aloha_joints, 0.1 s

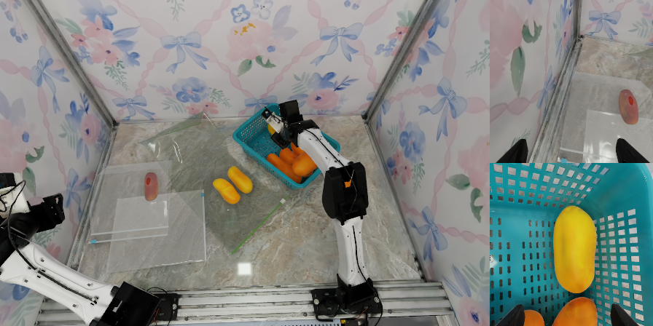R joints 15 132 115 -35 8 -36, 585 -167 106, 63 4 -78, 59 -67 45, 65. L joints 65 62 75 -59 41 33, 210 494 318, 82 20 -54, 25 -97 1, 74. Camera -85 -2 918, 55 -1 -84, -3 -100 -1
[1.140, 1.077, 1.313, -1.036, 0.712, 0.572, 0.80, 0.268, 2.307, 2.012, -0.603, 0.137, -0.630, 0.70]

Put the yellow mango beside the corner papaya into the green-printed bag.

[1.140, 1.077, 1.313, -1.036, 0.712, 0.572, 0.80, 0.225, 2.461, 2.205, -0.642, 0.036, -0.637, 0.71]
